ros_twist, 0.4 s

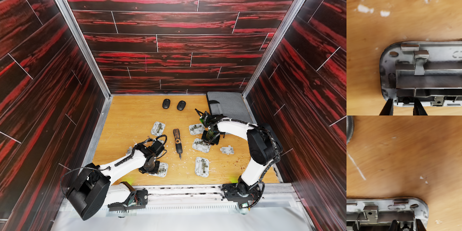R 275 -174 26, 0 0 -100, -44 -90 0, 20. L 130 188 26, -1 1 -100, -23 -97 0, 19. Camera -109 90 862, 60 -5 -80, -7 -100 1

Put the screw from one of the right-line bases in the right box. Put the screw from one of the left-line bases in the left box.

right_twist: {linear: {x: 0.000, y: 0.000, z: -0.001}, angular: {x: 0.00, y: 0.00, z: 0.00}}
right_gripper: {position: 0.019}
left_twist: {linear: {x: 0.004, y: 0.001, z: -0.002}, angular: {x: 0.00, y: -0.01, z: 0.00}}
left_gripper: {position: 0.019}
